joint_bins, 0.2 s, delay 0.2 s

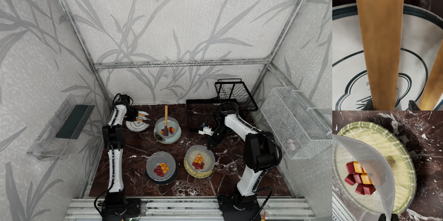R joints 8 104 78 -76 -24 -34, 270 -200 99, -25 38 -89, 57 -68 -45, 5. L joints 2 149 138 -61 14 -72, 572 284 40, 31 -23 -92, 89 -27 36, 31. Camera -132 36 904, 67 1 -75, -3 -100 -4

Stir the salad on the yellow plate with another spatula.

128 128 128 128 128 127 4 128 129 129 127 128 128 81
